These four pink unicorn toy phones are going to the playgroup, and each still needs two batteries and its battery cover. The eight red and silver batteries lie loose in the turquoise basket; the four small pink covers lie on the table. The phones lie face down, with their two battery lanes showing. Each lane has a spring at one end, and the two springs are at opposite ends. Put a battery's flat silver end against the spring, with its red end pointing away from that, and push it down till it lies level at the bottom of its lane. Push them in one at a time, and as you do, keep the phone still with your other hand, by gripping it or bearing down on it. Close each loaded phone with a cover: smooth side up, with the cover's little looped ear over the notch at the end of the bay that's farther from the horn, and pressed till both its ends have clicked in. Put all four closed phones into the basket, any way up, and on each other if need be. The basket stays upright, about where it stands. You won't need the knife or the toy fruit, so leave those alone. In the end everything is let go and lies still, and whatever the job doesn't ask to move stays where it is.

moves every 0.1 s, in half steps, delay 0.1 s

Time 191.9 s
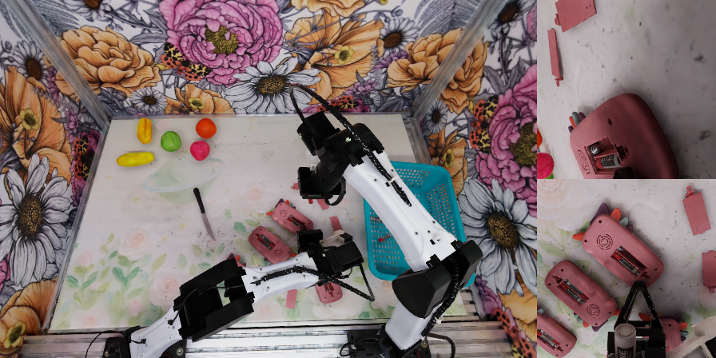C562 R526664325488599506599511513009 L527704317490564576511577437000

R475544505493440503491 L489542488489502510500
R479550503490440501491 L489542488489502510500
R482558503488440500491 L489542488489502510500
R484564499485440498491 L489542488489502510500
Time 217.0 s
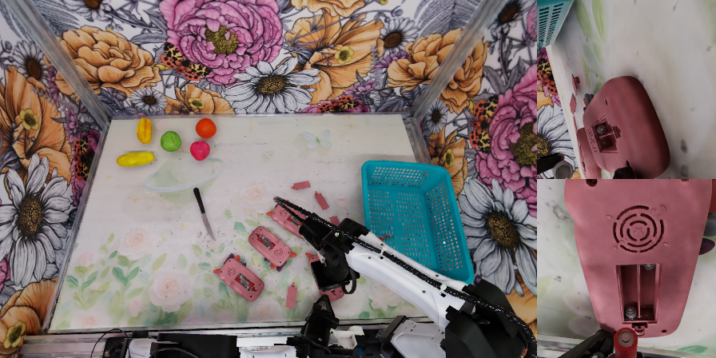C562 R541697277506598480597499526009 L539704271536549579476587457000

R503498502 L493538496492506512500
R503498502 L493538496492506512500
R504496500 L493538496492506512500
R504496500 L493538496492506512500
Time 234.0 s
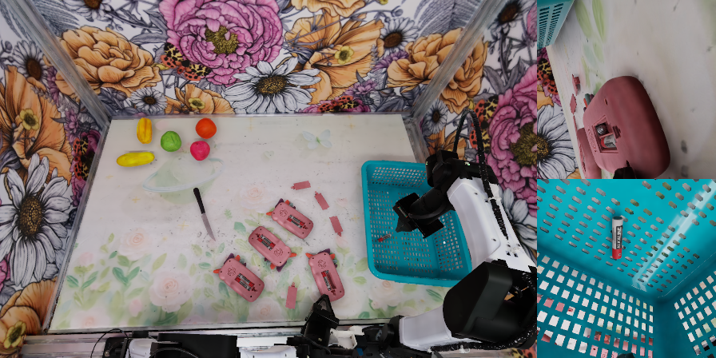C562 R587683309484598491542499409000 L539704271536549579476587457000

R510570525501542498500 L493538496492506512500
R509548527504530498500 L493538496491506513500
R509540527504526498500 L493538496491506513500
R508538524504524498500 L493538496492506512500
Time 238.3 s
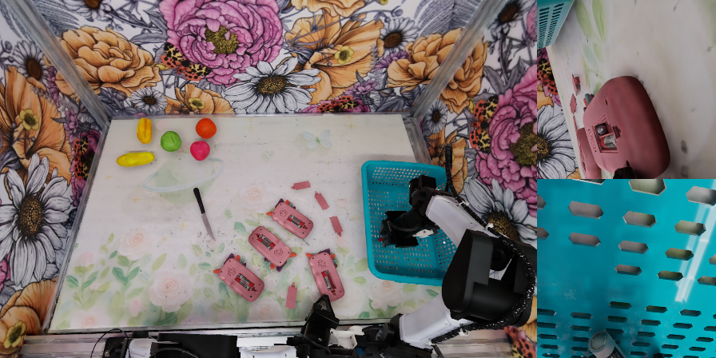C562 R587709311482598496509497400030 L539704271536549579476587457000

R495504504503498499470 L493538496491506513500
R497500498500500500488 L493538496491506513500
R498500496498500499491 L494538494492506512500
R498500496498500499491 L493538496491506513500
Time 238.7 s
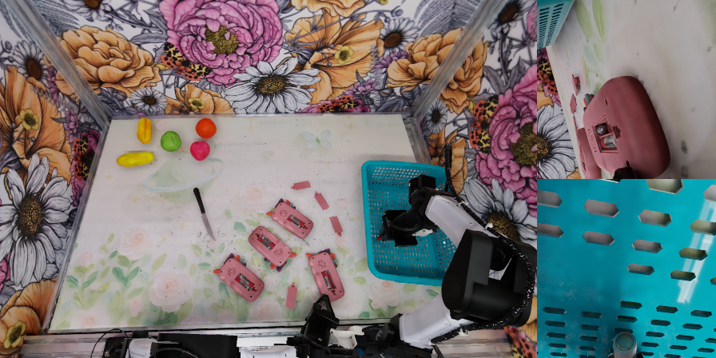C562 R587709312482598497509499400009 L539704271536549579476587457000

R498500496500498500491 L493538496491506513500
R498500496 L493538496492506512500
R498500496 L493538496492506512500
R498500496 L493538496492506512500
R498500496 L493538496492506512500
R498500496 L493538496491506513500
R498500496 L493538496491506513500
R498500496 L493538496492506512500
R498500496 L493538496492506512500
R498486496 L493538496491506513500
R498470496 L493538496492506512500
R498434496498486499491 L493538496492506512500
R498400499501472498491 L493538496491506513500
R500370504504458498491 L493538496491506513500
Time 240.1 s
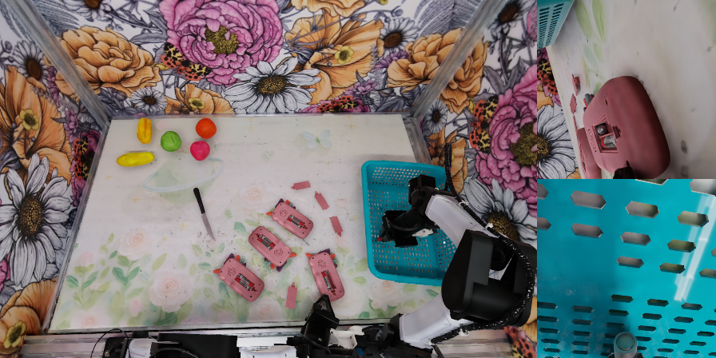C562 R586706312481598494512497401009 L539704271536549579476587457000

R502362501507450497491 L493538496491506513500
R500370486502444497491 L493538496491506513500
R496380473498442496491 L494538494492506512500
R487392465496440495491 L493538496492506512500
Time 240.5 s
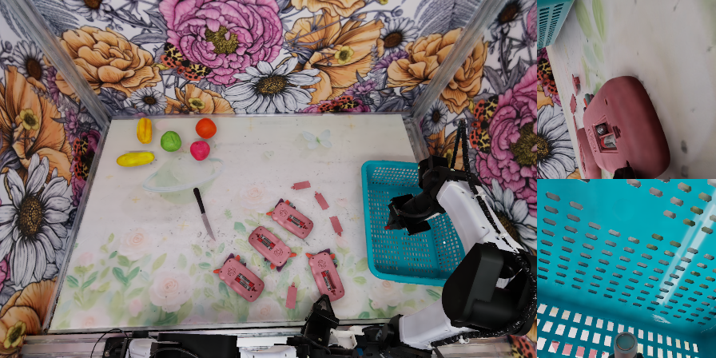C562 R587690315483598495531501405009 L539704271536549579476587457000

R478400460498440496491 L493538496492506512500
R464416449498440496491 L493538496491506513500
R457430441499440497491 L493538496491506513500
R447446438502442497491 L493538496491506513500
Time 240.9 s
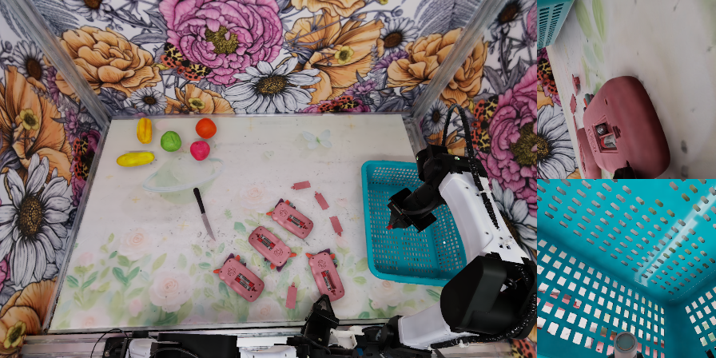C562 R582680311486598489557499418009 L539704271536549579476587457000

R443460437502446497491 L493538496492506512500
R440474431502450497491 L493538496492506512500
R440484431499452497491 L493538496491506513500
R442486435499454497491 L493538496491506513500
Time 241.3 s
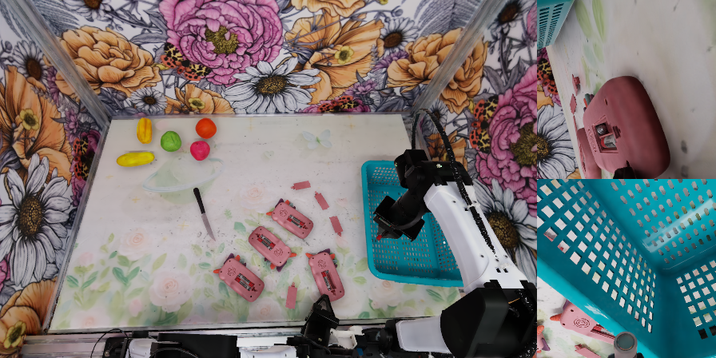C562 R571676303489599487577500437009 L539704271536549579476587457000

R443486437501454498491 L493538496492506512500
R444486438502454497491 L493538496492506512500
R444486438502456497491 L493538496491506513500
R443488440502456497491 L493538496491506513500
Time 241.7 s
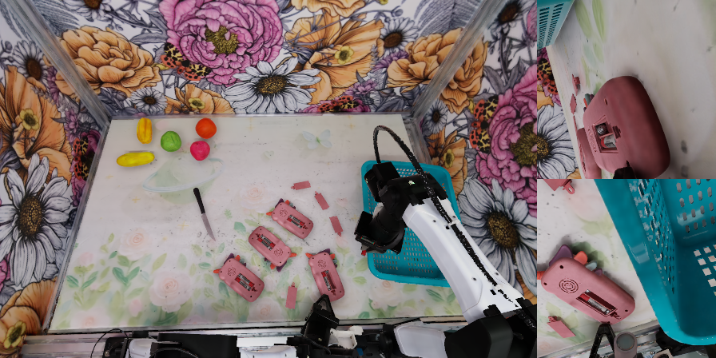C562 R558676293494598484592500461009 L539704271536549579476587457000

R445492441501456498491 L493538496492506512500
R452502445501456498491 L493538496492506512500
R457512451501456498491 L493538496491506513500
R469528463503454499491 L493538496491506513500
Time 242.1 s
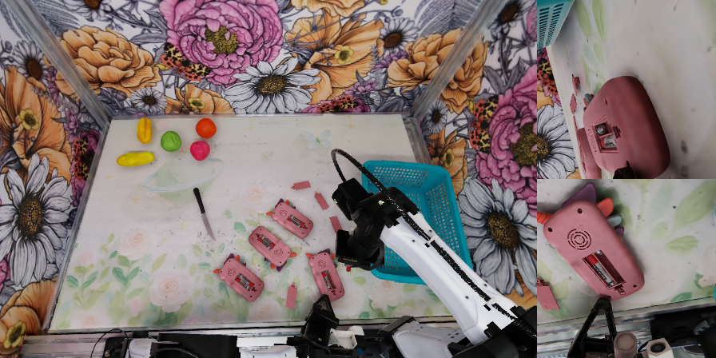C562 R548678285498598481598498482009 L539704271536549579476587457000

R476542475504452500491 L493538496492506512500
R487552491505454503491 L493538496492506512500
R492552502507458504491 L493538496491506513500
R496546510507464504491 L493538496491506513500
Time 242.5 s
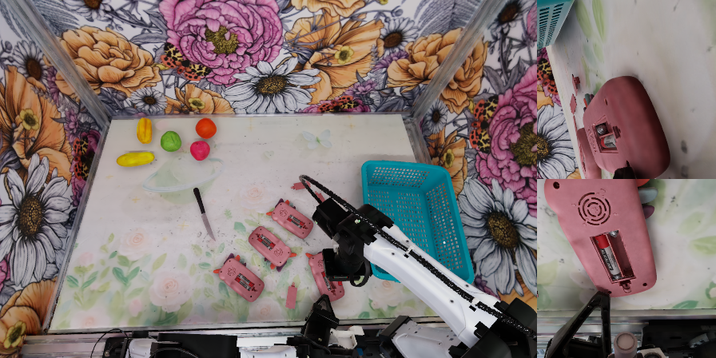C562 R545686279503598480600498505009 L539704271536549579476587457000

R497528512508474503491 L493538496492506512500
R497522512506476502491 L493538496492506512500
R498518511506478502491 L493538496491506513500
R503522507503480499491 L493538496491506513500
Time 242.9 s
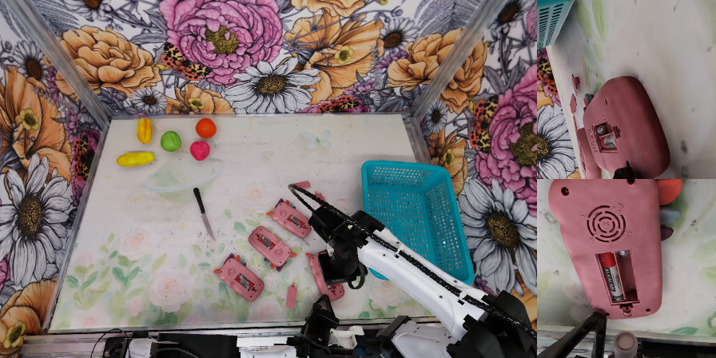C562 R544692279504598482598499518009 L539704271536549579476587457000

R504520505503482499491 L493538496492506512500
R503516507503484499491 L493538496492506512500
R501510506503486499491 L493538496491506513500
R502510504503486499491 L494538494491506513500
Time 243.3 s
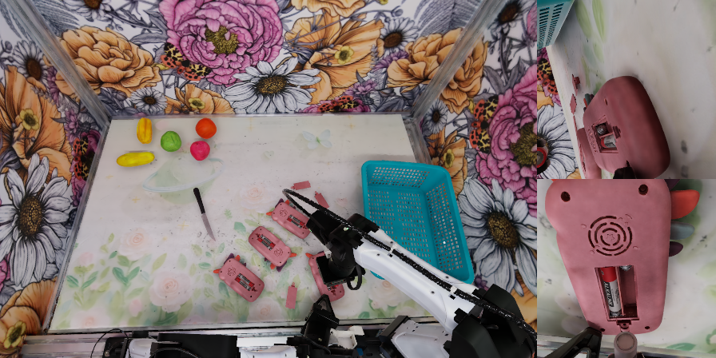C562 R544696280505598482597500524009 L539704271536549579476587457000

R503512502503486499491 L493538496491506513500
R506510502501488498491 L493538496492506512500
R505504503501490498491 L493538496491506513500
R502498504503492499491 L494538494492506512500
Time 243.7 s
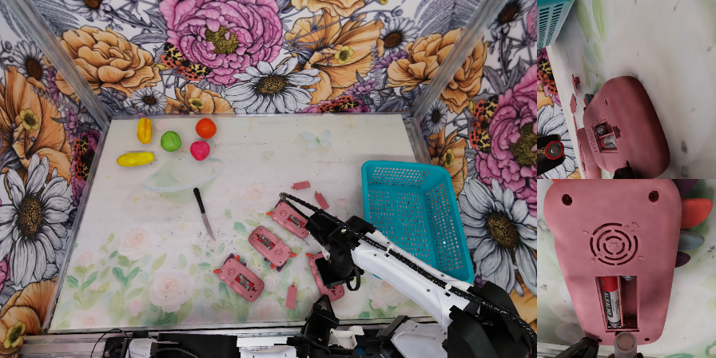C562 R544698280505598482596500528009 L539704271536549579476587457000

R503496502503494499491 L493538496491506513500
R504496500 L493538496491506513500
R504494500 L493538496492506512500
R504494500 L493538496491506513500
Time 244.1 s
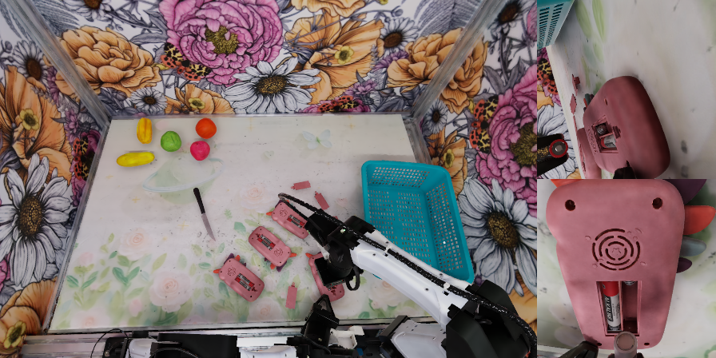C562 R544698280506598483596500529009 L539704271536549579476587457000

R504494500 L493538496491506513500
R503494499 L494538494491506513500
R501494498 L493538496492506512500
R501494498 L493538496491506513500
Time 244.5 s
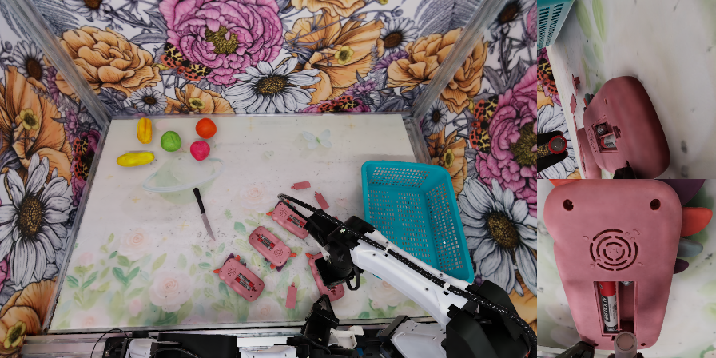C562 R544698280506598483595499530009 L539704271536549579476587457000

R500494500 L493538496491506513500
R499496502 L493538496492506512500
L493538496491506513500
L493538496491506513500
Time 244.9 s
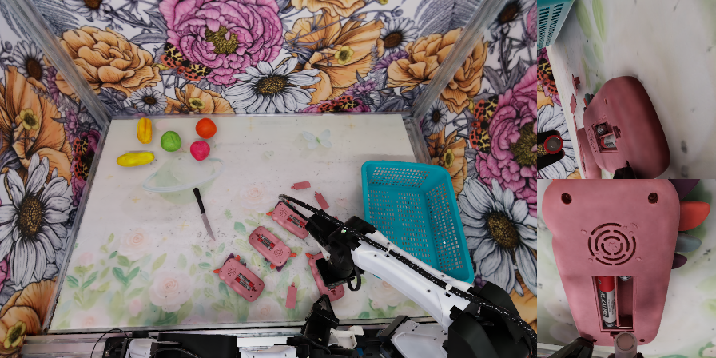C562 R544698280506598483595499530009 L539704271536549579476587457000

L493538496491506513500
L493538496492506512500
L493538496492506512500
L493538496491506513500
L493538496491506513500
L493538496491506513500
L493538496492506512500
L493538496492506512500
L493538496491506513500
L493538496491506513500
L493538496492506512500
R498508503 L493538496492506512500
R500516504 L493538496492506512500
R500524504 L493538496491506513500
R501528503 L493538496491506513500
R504534498 L493538496492506512500
R507538493495500497491 L493538496492506512500
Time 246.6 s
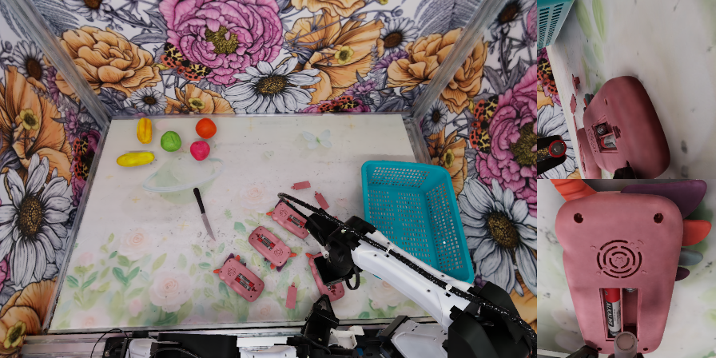C562 R543698282504599486595500530009 L539704271536549579476587457000

R508536491493500496491 L493538496491506513500
R508532491493500496491 L493538496491506513500
R508532491495500497491 L494538494492506512500
R509528489495498497491 L493538496492506512500
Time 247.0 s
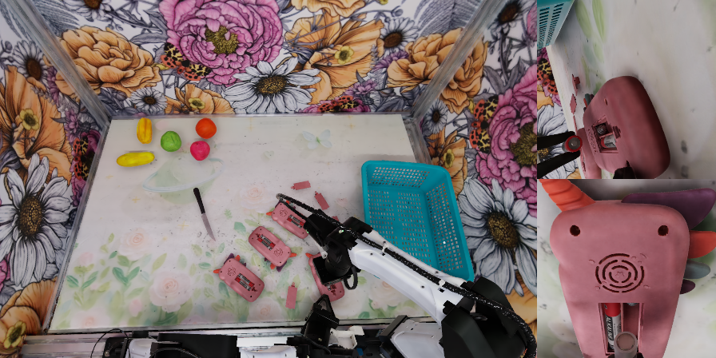C562 R543701282504599486595500530009 L539704271536549579476587457000

R512526489493500496491 L493538496491506513500
R509522489493500496491 L493538496491506513500
R509520489493500496491 L493538496491506513500
R510520488493500496491 L493538496491506513500
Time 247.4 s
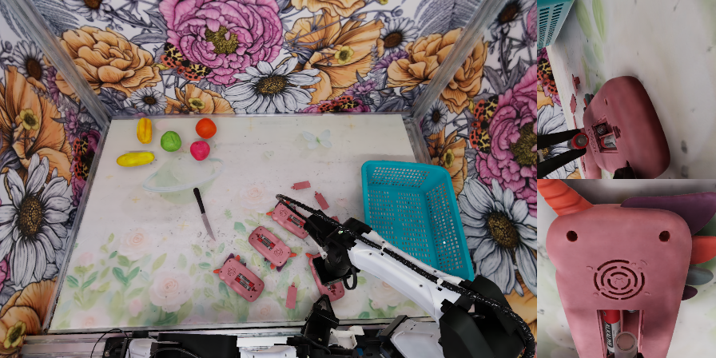C562 R543702282504599486595500531009 L539704271536549579476587457000

R510518488493500496491 L493538496492506512500
R509516489495500497491 L493538496492506512500
R506510494 L493538496491506513500
R501504498 L493538496491506513500
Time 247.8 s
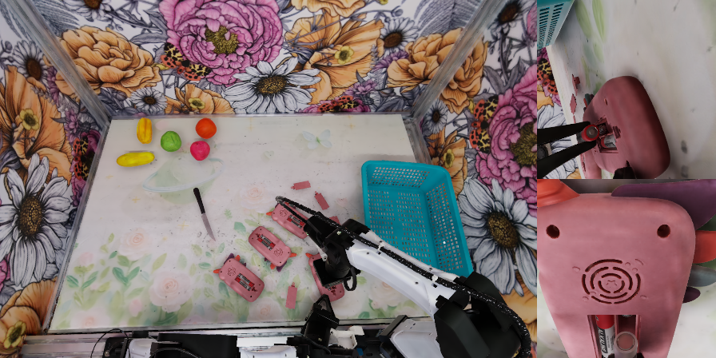C562 R544704281506598484595499530009 L539704271536549579476587457000

L494538494492506512500
L493538496491506513500
L493538496492506512500
R501500498498500499514 L493538496492506512500
R501500498498500499511 L493538496491506513500
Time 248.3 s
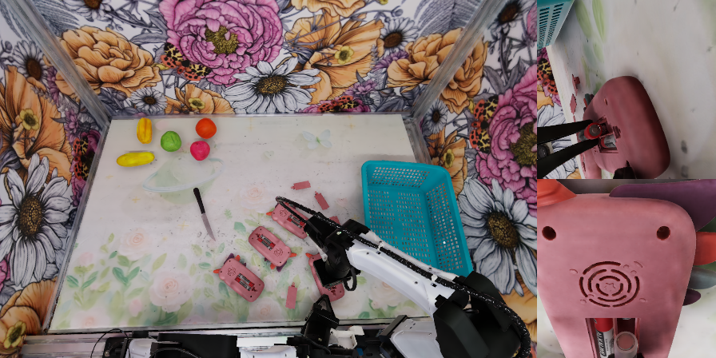C562 R544704281506598484595499531010 L539704271536549579476587457000

R501500498500500500509 L493538496491506513500
L493538496491506513500
L493538496492506512500
L493538496492506512500
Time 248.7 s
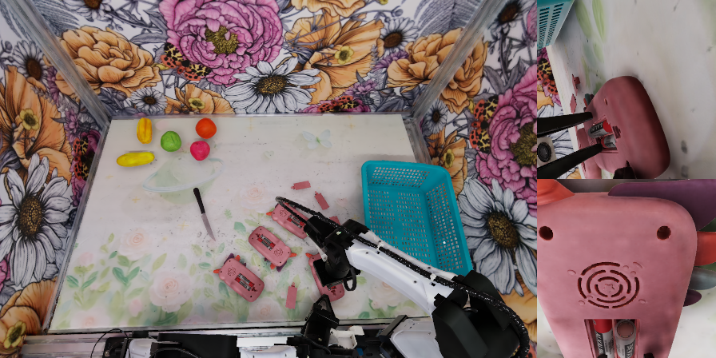C562 R544704280506598483595499531020 L539704271536549579476587457000

R497492508508498503500 L493538496491506513500
R494488517516498505500 L493538496491506513500
R489486524522498507500 L493538496491506513500
R489488529523498508500 L493538496491506513500
R492492523518500505500 L493538496492506512500
R495496516512500503500 L493538496492506512500
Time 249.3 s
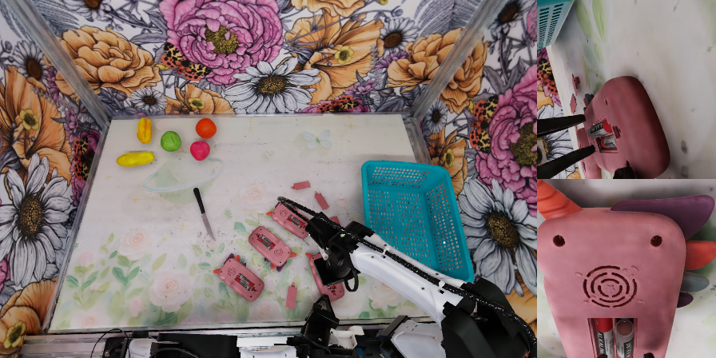C562 R544703282504599489595500531020 L539704271536549579476587457000

R495496511511500502500 L493538496491506513500
R496496510508500503500 L493538496491506513500
R495494508508500503500 L493538496491506513500
R495494508508500503500 L494538494491506513500
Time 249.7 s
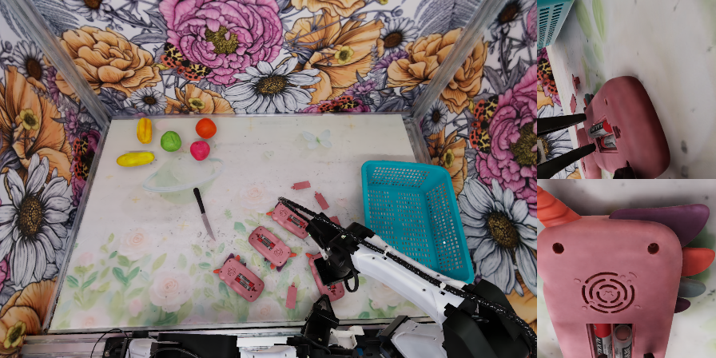C562 R544703283503600491595499531020 L539704271536549579476587457000

R496494507506500502500 L493538496491506513500
R497496505 L493538496492506512500
L493538496492506512500
L493538496491506513500
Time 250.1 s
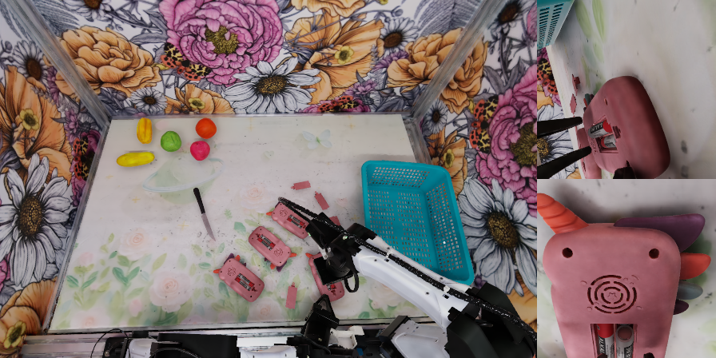C562 R543703284503600494595499531020 L539704271536549579476587457000

L493538496491506513500
R497500508500502500486 L494538494492506512500
R494498513500504500486 L494538494491506513500
R494502513500502500494 L493538496491506513500
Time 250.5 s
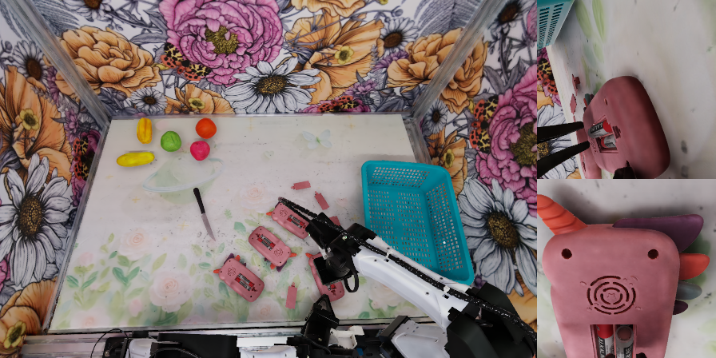C562 R543703284503600494595499531003 L539704271536549579476587457000

R495504511 L493538496492506512500
R496506507 L493538496492506512500
R496506500 L493538496491506513500
R500510493 L493538496491506513500
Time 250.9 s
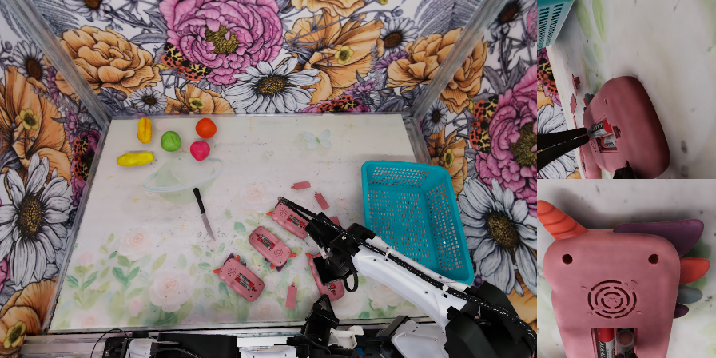C562 R543703284503600495595499531003 L539704271536549579476587457000

R501512487 L493538496492506512500
R505512484 L493538496492506512500
R506514483 L493538496491506513500
R508516484 L493538496491506513500
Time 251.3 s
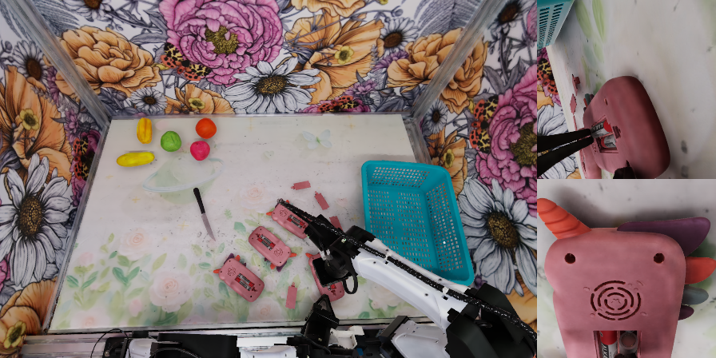C562 R543704284503600496595499530003 L539704271536549579476587457000

R507516485495500497500 L493538496492506512500
R512522481492500495500 L493538496491506513500
R515528476490500494500 L493538496491506513500
R516528475488500492500 L493538496491506513500
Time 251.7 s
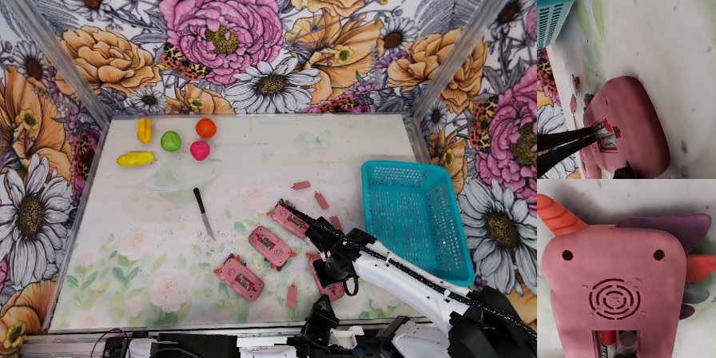C562 R543704283502600497595499530003 L539704271536549579476587457000

R520530472487500491500 L493538496492506512500
R517524477487500491500 L494538494491506513500
R522528474485500490500 L493538496491506513500
R526532471483500489500 L493538496491506513500
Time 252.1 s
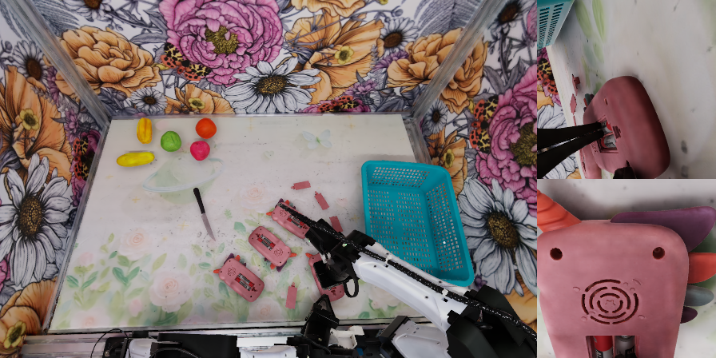C562 R544706283503600497595498530002 L539704271536549579476587457000

R528536468481500488500 L493538496492506512500
R528536468481500488500 L493538496492506512500
R526536467481500488500 L493538496491506513500
R526536467481500488500 L494538494491506513500
R526536467481500488500 L493538496492506512500
R526534467481500488500 L493538496491506513500
R526536467481500488500 L493538496491506513500
R526536467481500488500 L493538496491506513500
R526534467481500488500 L494538494492506512500
R516510482490500494496 L493538496491506513500
R505486496498500499500 L493538496491506513500
R500480500501500498500 L493538496491506513500
R499458502 L497512498496504507500
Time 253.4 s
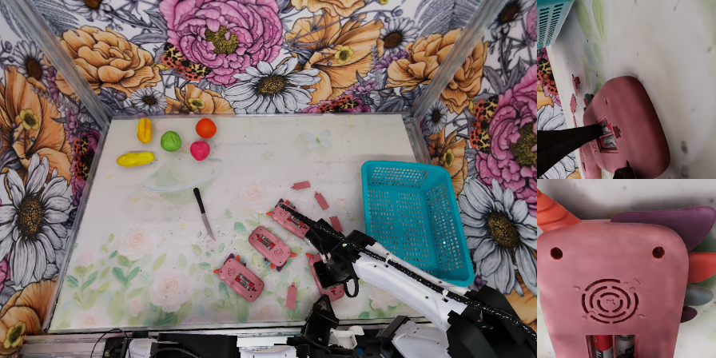C562 R544705282503600497595498530000 L539704271536549579476587457000

R500438504 L502486501500500500500
R497428527502498501500 L496462488
R501430543500496500500 L490436475
R507456564498492499500 L476436485500496500500
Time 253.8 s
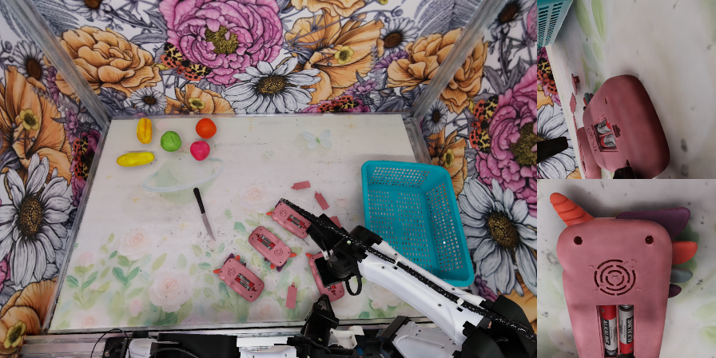C562 R543696286501600499595499530000 L538704271533551579474586456000

R512480574495490497500 L474436496500492493500
R512502579493488496500 L458444518501484491500
R506506584495486497500 L437458536503476492500
R502504589497486501500 L417464544503472495500
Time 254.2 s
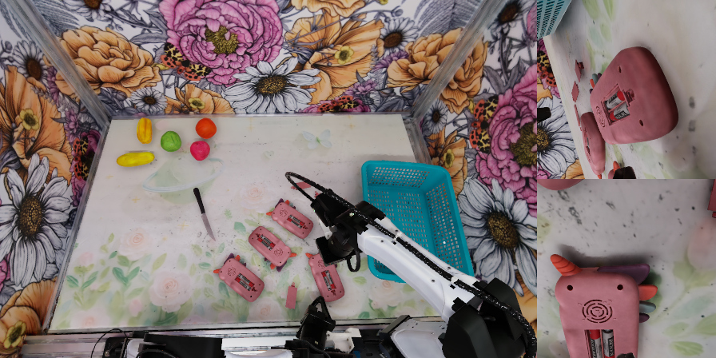C562 R544694298502600498595498531000 L533699270531552580476585454000

R500504593499486502500 L412464553505468496500
R501506595501486503500 L411462554506466494500
R501508595502486501500 L412460553507468493500
R501508595502486501500 L408462551506468494500
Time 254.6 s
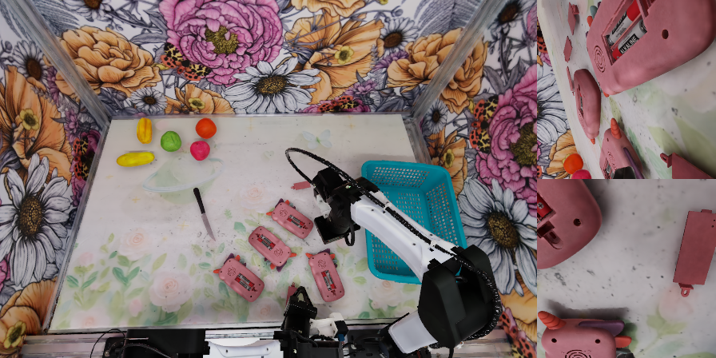C562 R544695310502600498594499534000 L522698277520553583482585450000

R501508595502488501500 L408464551506468494500
R504508595499488502500 L410464552508468495500
R506510591499488502500 L408466551508468495500
R505510581497488501500 L408468551509470496500
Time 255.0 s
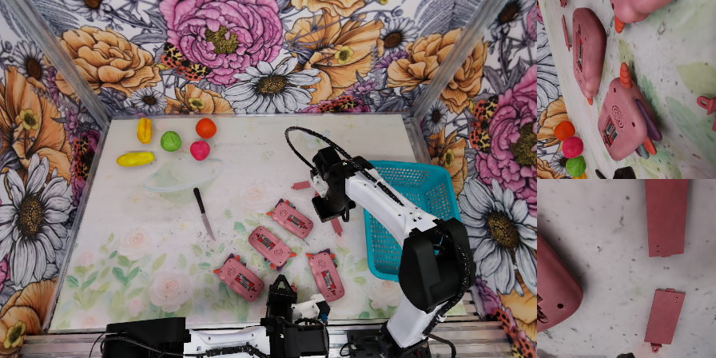C562 R544696326501600500593499537000 L508697284507553585490585448000

R505512570496490500500 L409466549509470496500
R504510550496490500500 L409466549508470498500
R506508535496492500500 L410466547508470498500
R507506514494494498500 L409468546508470498500
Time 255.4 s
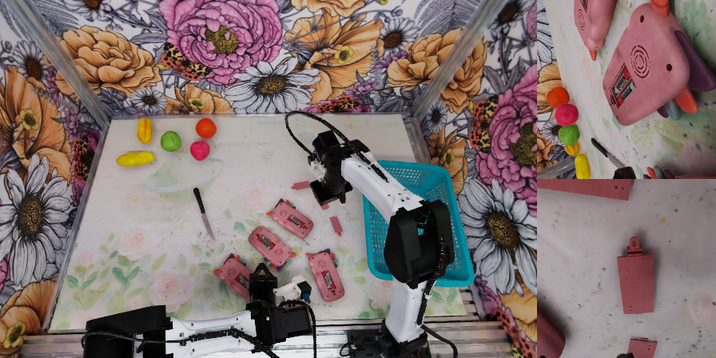C562 R544697337501600501591499540000 L495695291495552585499585447000

R507506507494496498500 L407470545507472500500
R507506504496496500500 L410472544507472500500
R505508503 L410472544507472500500
R505508503 L413472544509474501500
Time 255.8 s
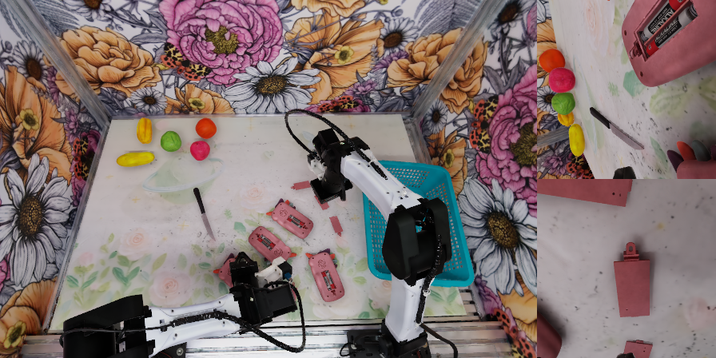C562 R544697338501600501591499542000 L481693298482552583507585448000

R505508503 L411472543508474503500
R505506503 L413472544508474503500
R502504504 L414472545508474503500
L414474545507476504500
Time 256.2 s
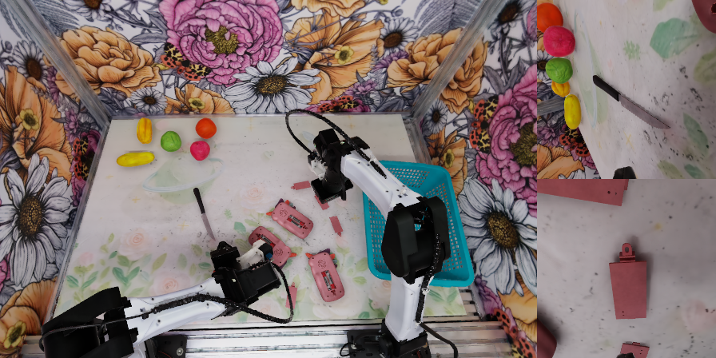C562 R545698339501600499590499543000 L466692306467552579517585450000

L415474543507476504500
L420474544507478504500
L422474545506478502500
L422474545506478502500
